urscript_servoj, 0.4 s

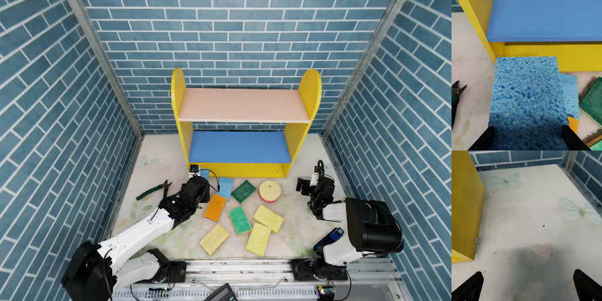R joints -8 90 20 40 1 1, 368 -357 63, 86 -14 -50, -16 -99 1, 94. L joints -38 65 40 -19 -25 -26, 291 164 159, 77 -7 -64, -5 -100 4, 63. Camera -118 59 894, 63 -1 -77, -1 -100 0
servoj([-0.1324, 1.5657, 0.3551, 0.6943, 0.0259, 0.0135]) # right
rq_move(0) # right
servoj([-0.6618, 1.1297, 0.6930, -0.3388, -0.4402, -0.4519]) # left
rq_move(83) # left

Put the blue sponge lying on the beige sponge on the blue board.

servoj([-0.6878, 1.2097, 0.8044, -0.4049, -0.4817, -0.4566]) # left
rq_move(145) # left
